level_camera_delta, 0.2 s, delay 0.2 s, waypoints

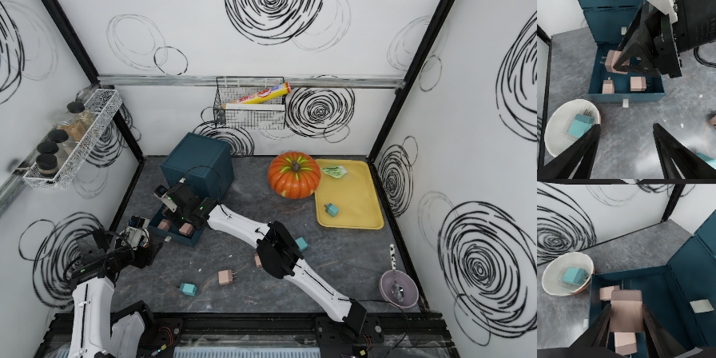R -348 766 480, -70 61 37, 47 0 88, 40. L -381 751 352, 23 66 71, 95 1 -32, 68. Camera 887, 1 77 64, 100 -1 0

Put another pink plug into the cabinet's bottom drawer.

R500545509500499503460 L501500500499500501501
